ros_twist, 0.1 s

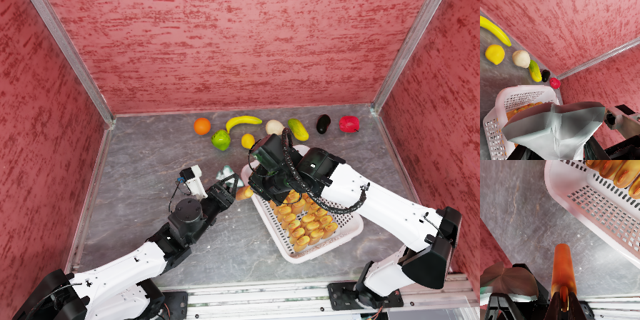R 247 -3 227, 31 41 -86, -52 -68 -51, 5. L 276 63 223, 82 -57 -9, -21 -44 88, 41. Camera -107 44 890, 56 -1 -83, -5 -100 -2

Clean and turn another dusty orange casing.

right_twist: {linear: {x: -0.002, y: -0.004, z: -0.004}, angular: {x: 0.00, y: 0.01, z: -0.02}}
right_gripper: {position: 0.000}
left_twist: {linear: {x: 0.000, y: 0.000, z: 0.000}, angular: {x: 0.00, y: 0.00, z: 0.00}}
left_gripper: {position: 0.030}
